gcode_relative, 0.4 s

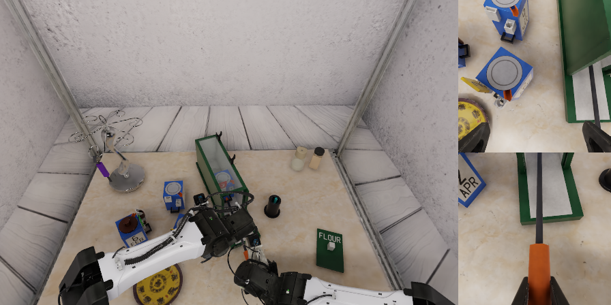R 194 -87 87, 66 19 -73, 23 -97 -4, 20. L 273 48 162, 58 20 -79, 34 -94 1, 94. Camera -75 5 863, 69 -4 -72, -4 -100 2

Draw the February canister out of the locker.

T1 G91 G1 X-20.4 Y-2.9 Z5.6 A0.1 B1.1 C-1.1 S0.0
T2 G91 G1 X0.0 Y-0.3 Z0.4
